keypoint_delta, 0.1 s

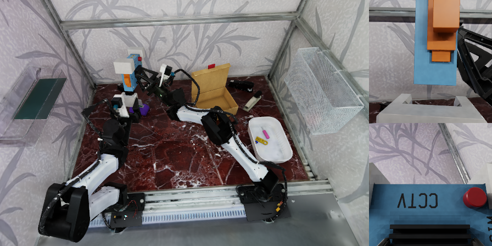R -197 552 644, -69 -67 29, 10 31 95, 64. L -243 601 530, 3 -12 99, 100 -1 -3, 67. Camera 872, -1 82 57, 100 2 0

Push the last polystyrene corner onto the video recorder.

R500500500504513539496487461 L502488510458496501540494498
